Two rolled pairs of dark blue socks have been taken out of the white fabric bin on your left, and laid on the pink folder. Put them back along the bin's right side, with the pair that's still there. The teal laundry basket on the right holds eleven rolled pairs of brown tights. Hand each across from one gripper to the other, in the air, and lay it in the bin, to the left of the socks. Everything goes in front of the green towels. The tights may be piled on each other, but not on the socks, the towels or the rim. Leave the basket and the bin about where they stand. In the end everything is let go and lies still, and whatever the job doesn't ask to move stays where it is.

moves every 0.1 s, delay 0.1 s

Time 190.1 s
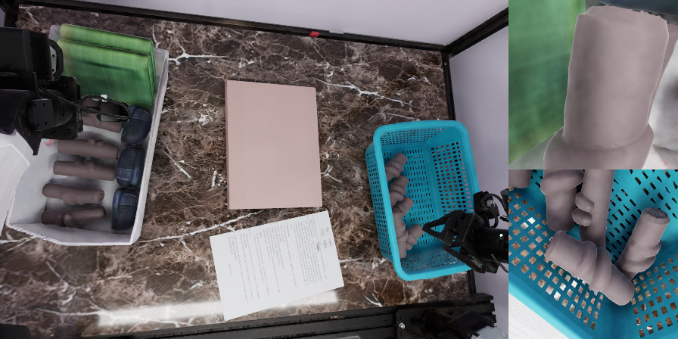C575 R624639240487599503579512440066 L441657303494593537496537407033

R515505488492511494500 L495512512504502502490
R514504488493510495500 L495514510503501502490
R513504488493509495500 L495514510502501501490
R512504488493508495500 L496512511503501501490
R512505488493508495500 L495511511503501501490
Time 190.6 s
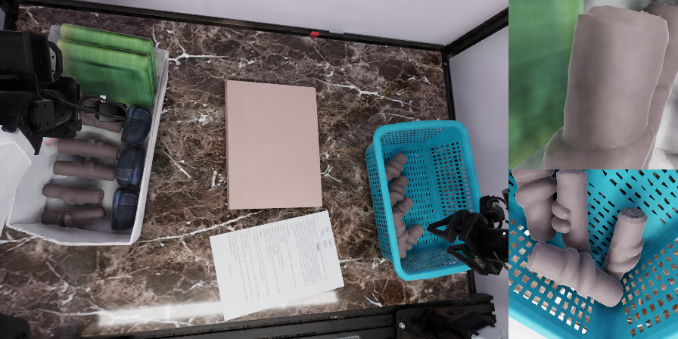C575 R628640239490599501573508432066 L440661305493592538494538408033

R511505488493507495500 L496509510503501501490
R509504489494506496500 L497509508
R507504489494504496500 L498510506
R506504490495503496500 L499510504
R506504490495503496500 L499509504
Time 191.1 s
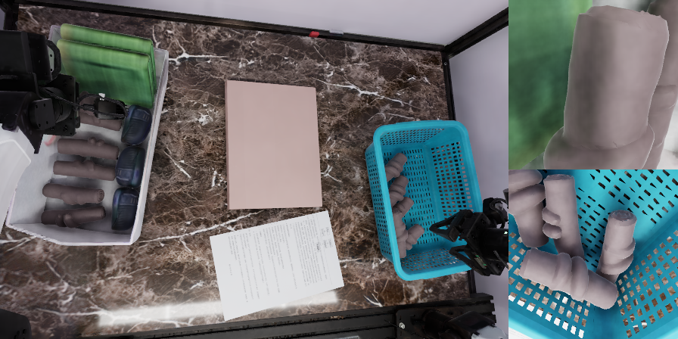C575 R629640239491600500571506430066 L439661306493591540494540409033

R506503490495503497500 L499509504
R504503491495502497500 L499509503
R503503493496501498500 L499509503
R502503495 L499508501
R501502497 L499508498
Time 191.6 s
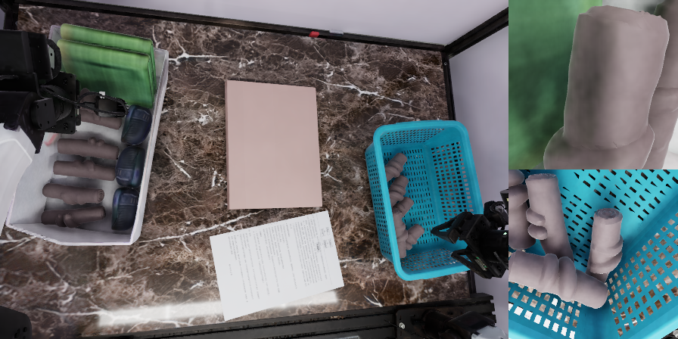C575 R630641237494600496569501428066 L439661308493590543493542410033

R500501498 L499508496
L499507496
L499507495
L499506495
L499506495
L500506495
L500505495
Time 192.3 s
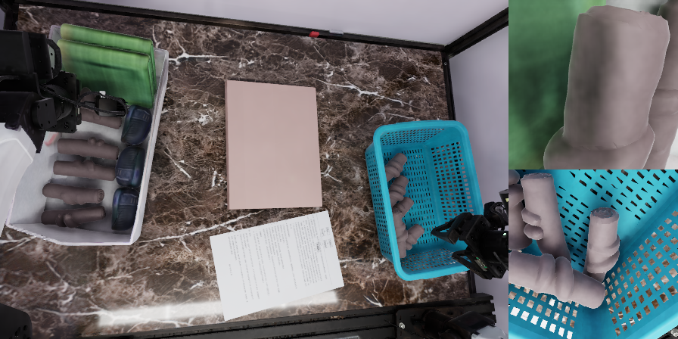C575 R631641236494600495569500428066 L439662309493590543493543410033

L500505495
L500505495
L500505495
L500505495
L500505495
L500505495
L500505495
L500505495
R496505504503493501485 L500505495497500500514
R493511507505485502485 L500505495497500500509
R491514509507477503490 L500505495497500500508
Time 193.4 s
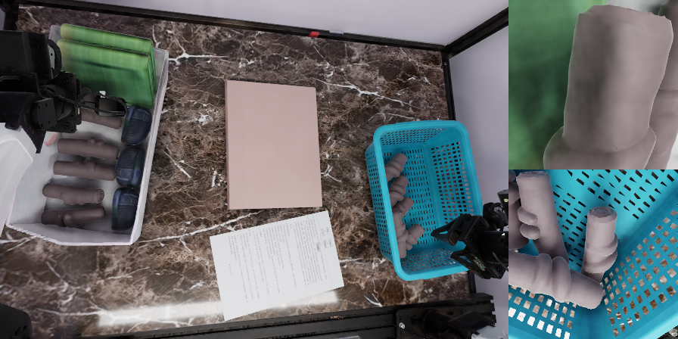C575 R631642235495600494571499429052 L439663308493590542493542409043

R489513513509473504500 L501498497
R487511514510470505500 L502488493
R486510515510469505500 L503480489
R486509514510469505500 L506471481496501497500
R485509514511468506500 L509461474493502495500
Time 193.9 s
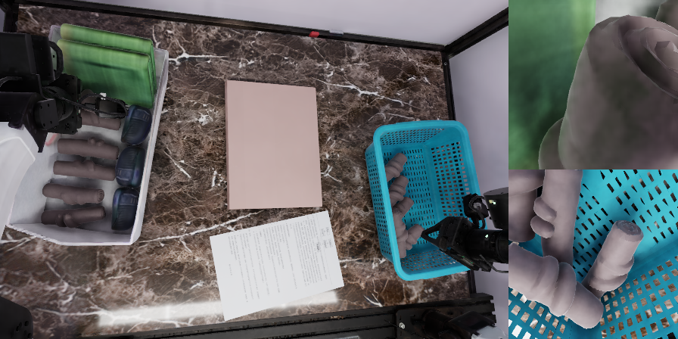C575 R629648238493600499589505454052 L439664307492591540493540409041

R485509513511468506500 L512452470490503492500
R485509513511468506500 L515443472491504490500
R484509514511468506500 L518437474492505488500
R484509515511468506500 L520438475493506487500
R484510515511468506500 L521438477495506487500
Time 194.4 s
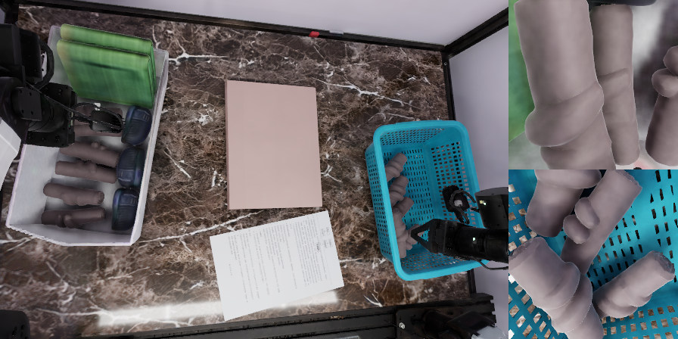C575 R627653240489599504598512486052 L441656294500598518493518402041

R484510514511470505500 L519442480497506487500
R485508513509475505500 L517451484498505489500
R485510513508481505500 L516457488500504490500
R485512513506486504500 L514462492502503492500
R485514511505489504500 L513467496504502492500
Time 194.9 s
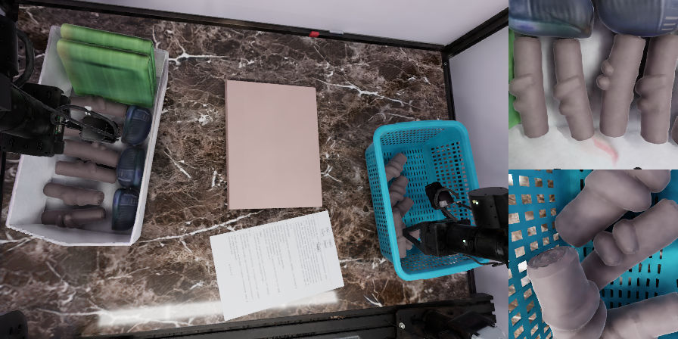C575 R624657242485598508598514512052 L444645286510599507490508401041

R486514511503491504500 L512470499505502493500
R486511510503493504500 L511470503507502494500
R488510510503494503500 L510469506508502494500
R489511509503494503500 L510469507508501495500
R490512508502494502500 L510469507508501495500
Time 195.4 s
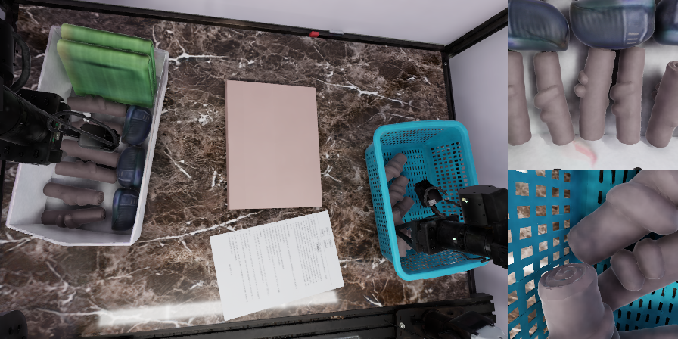C575 R622661244482598509597516518052 L446642282513599501489503401041

R491511507502495502500 L509472507508501495500
R491506508503495502500 L509475508509501495500
R492505506502496502500 L509477510510501495500
R493504505501497502500 L508477512510501496500
R494503504501497502500 L507477512510500496500
